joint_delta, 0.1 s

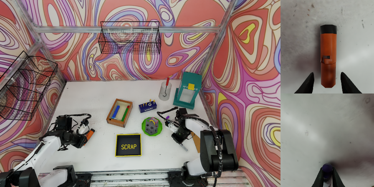R joints 2 84 41 -48 -2 -36, 204 -292 17, -4 3 -100, 62 -79 -5, 16. L joints 3 62 29 -38 10 30, 212 286 45, 32 -16 -93, -46 -89 0, 43. Camera -124 -49 874, 64 -2 -77, -3 -100 0

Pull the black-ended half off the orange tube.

R505505504501500505497 L496519466544491489501
